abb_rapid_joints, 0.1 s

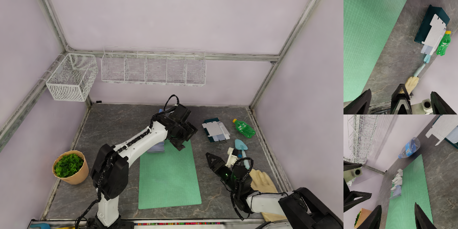R joints 29 85 14 60 -5 59, 317 -111 135, 81 55 -18, 16 -51 -85, 47. L joints -35 106 95 -45 14 -82, 368 -1 192, 29 -51 -81, 58 -58 57, 81. Camera -95 85 881, 66 1 -75, 7 -100 6
T_ROB_R: MoveAbsJ [29.0,84.8,14.1,60.2,-4.9,58.7], vmax, fine, tool0;
T_ROB_R: g_MoveTo 46.8;
T_ROB_L: MoveAbsJ [-35.2,106.0,94.5,-44.6,13.7,-81.5], vmax, fine, tool0;
T_ROB_L: g_MoveTo 81.1;

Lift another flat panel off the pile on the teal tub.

T_ROB_R: MoveAbsJ [21.4,83.9,12.6,63.2,-10.2,66.9], vmax, fine, tool0;
T_ROB_R: g_MoveTo 87.1;
T_ROB_L: MoveAbsJ [-36.3,106.0,88.8,-30.4,9.7,-85.5], vmax, fine, tool0;
T_ROB_L: g_MoveTo 79.9;
